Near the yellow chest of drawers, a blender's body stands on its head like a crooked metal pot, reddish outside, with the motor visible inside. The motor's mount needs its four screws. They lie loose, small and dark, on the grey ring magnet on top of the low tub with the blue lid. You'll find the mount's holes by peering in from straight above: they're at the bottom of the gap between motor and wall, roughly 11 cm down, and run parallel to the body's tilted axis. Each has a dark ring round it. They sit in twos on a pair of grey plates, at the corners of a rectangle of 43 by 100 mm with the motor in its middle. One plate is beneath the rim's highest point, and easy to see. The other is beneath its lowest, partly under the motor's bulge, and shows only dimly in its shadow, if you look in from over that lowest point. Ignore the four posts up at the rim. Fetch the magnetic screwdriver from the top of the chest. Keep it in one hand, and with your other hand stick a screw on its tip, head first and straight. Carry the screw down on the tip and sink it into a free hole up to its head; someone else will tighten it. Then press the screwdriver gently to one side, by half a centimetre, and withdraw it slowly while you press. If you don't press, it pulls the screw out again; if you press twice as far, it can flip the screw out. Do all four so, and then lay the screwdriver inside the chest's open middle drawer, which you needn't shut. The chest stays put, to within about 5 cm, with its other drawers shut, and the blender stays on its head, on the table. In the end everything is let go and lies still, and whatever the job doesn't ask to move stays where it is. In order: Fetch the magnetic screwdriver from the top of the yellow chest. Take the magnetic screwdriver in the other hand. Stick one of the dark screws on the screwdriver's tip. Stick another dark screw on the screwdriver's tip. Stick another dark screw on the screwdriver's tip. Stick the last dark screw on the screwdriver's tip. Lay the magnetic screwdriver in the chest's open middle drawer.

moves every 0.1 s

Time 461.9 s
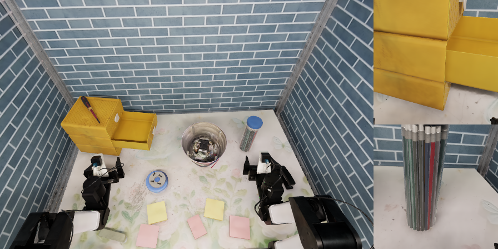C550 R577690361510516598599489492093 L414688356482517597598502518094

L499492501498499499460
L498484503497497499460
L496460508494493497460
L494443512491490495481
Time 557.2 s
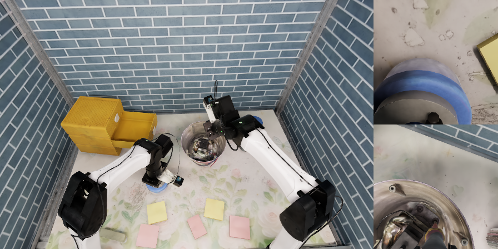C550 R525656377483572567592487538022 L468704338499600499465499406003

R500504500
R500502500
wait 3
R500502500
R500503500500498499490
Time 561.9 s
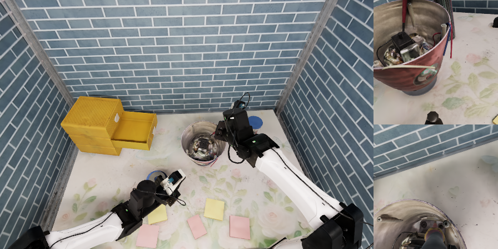C550 R535651373489558581596527493022 L497678332569528567563522426003

R492467496495474486490 L500472511506495491498
R493466493494474488490 L500474510506495491498
R493478491494479490490 L501475509506496492498
R488481485494480491490 L502478507505497493498
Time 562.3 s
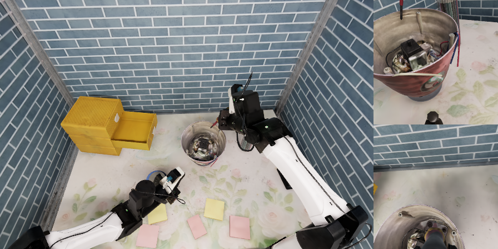C550 R534637373478558578597518514022 L496675333567523570567521429003

R485484479493480491490 L502484505504499495498
R485482480494482493490 L502488503502500497498
R482479475495482494490 L502494501
R480483469494481493490 L501498501
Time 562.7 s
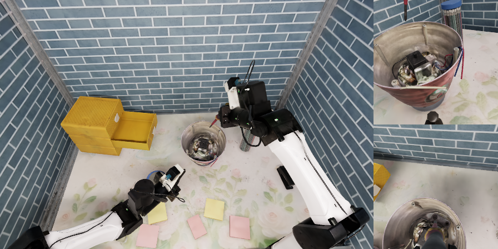C550 R531628368470561574595512529022 L497671334567519571568521430003

R477486467494481493490
R473492463494481493490 L500502500
R472498459494481493490 L500503499
R473502460494482493490 L500503499
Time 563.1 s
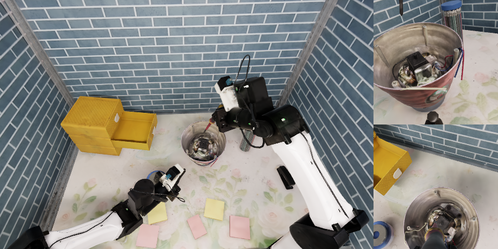C550 R523622358460564566588507546022 L497671334567518571568521430003

R473504459495483494490 L500503499
R474504459496484494490 L500503500
R473505456497484495490 L500503500
R483501466498488496490 L500502500
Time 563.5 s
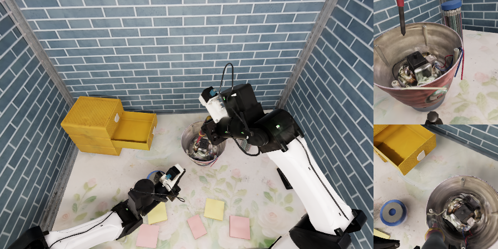C550 R514624347454568557580504560022 L497671334567519571568521430003

R486500466499489497490 L500502499
R487501468499490497490
R484502466499489497490
R486502470499490497490
